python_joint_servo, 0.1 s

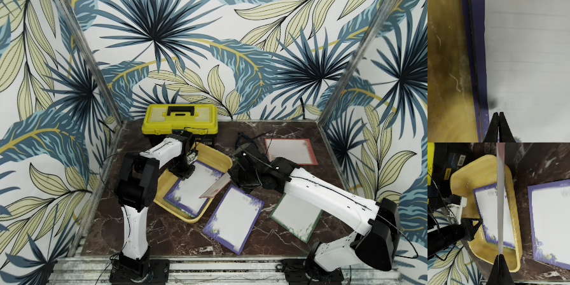R joints 48 85 73 -44 4 91, 268 -23 203, 42 39 -82, -57 -59 -57, 0. L joints -19 118 87 -60 0 9, 357 181 37, -5 0 -100, -47 -88 2, 0. Camera -112 55 883, 62 -1 -78, -1 -100 1
right.servo_j([0.833, 1.475, 1.279, -0.761, 0.063, 1.588])
right.gripper.move(0.000)
left.servo_j([-0.331, 2.065, 1.513, -1.044, 0.006, 0.156])
left.gripper.move(0.000)

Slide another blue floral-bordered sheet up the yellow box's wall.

right.servo_j([0.649, 1.422, 1.213, -0.741, 0.061, 1.561])
left.servo_j([-0.323, 2.077, 1.487, -0.977, -0.007, 0.199])
